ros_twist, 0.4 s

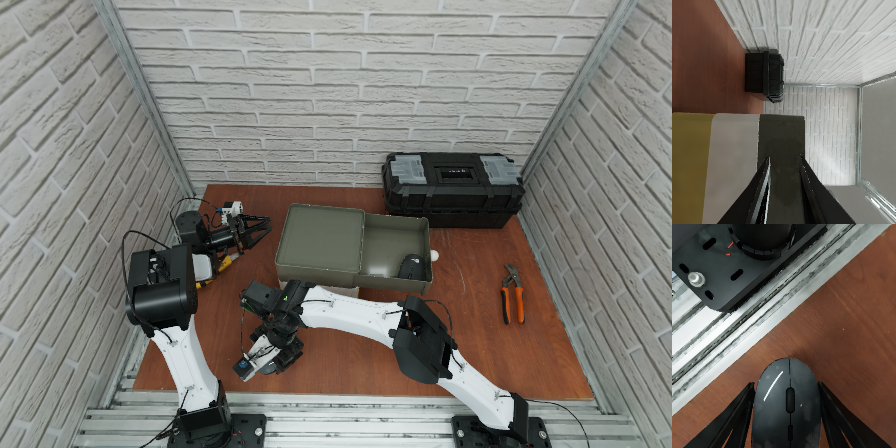R 142 207 60, -24 32 -92, 65 75 10, 60. L 447 243 185, 42 -91 -1, 3 1 100, 30. Camera -122 59 880, 64 0 -77, 1 -100 1

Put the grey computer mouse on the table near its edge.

right_twist: {linear: {x: -0.005, y: -0.010, z: -0.069}, angular: {x: -0.06, y: 0.04, z: 0.00}}
right_gripper: {position: 0.040}
left_twist: {linear: {x: 0.000, y: 0.000, z: 0.000}, angular: {x: 0.00, y: 0.00, z: 0.00}}
left_gripper: {position: 0.030}
